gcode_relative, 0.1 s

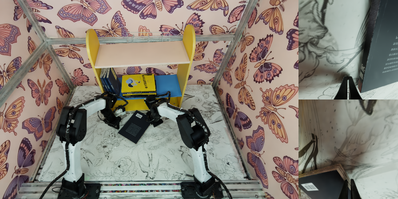R 386 -70 25, 22 14 -97, -83 -49 -26, 4. L 355 158 14, -16 -25 -95, -49 -82 30, 4. Camera -130 -55 882, 64 0 -77, -1 -100 -1

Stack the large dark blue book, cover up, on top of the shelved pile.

T1 G91 G1 X2.7 Y0.6 Z0.2 A0.0 B-0.3 C-0.4 S3.7
T2 G91 G1 X-3.3 Y-1.0 Z0.0 A-0.2 B0.0 C1.8 S5.0
